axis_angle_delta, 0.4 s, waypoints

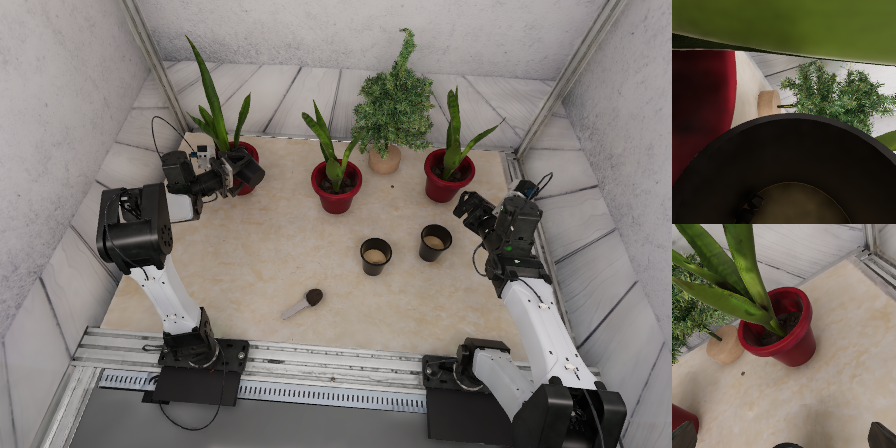R 328 -312 225, 90 -3 -43, -24 -86 -45, 95. L 455 275 165, 70 -70 -16, 2 -21 98, 70. Camera -174 -5 881, 55 3 -84, 7 -100 1

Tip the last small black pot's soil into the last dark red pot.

right position: 0.0 0.0 0.0; rotation: -0.21 -0.90 0.38 0.1; gripper: 9.5
left position: 0.4 0.1 1.7; rotation: 0.11 -0.97 -0.20 3.1; gripper: 5.3
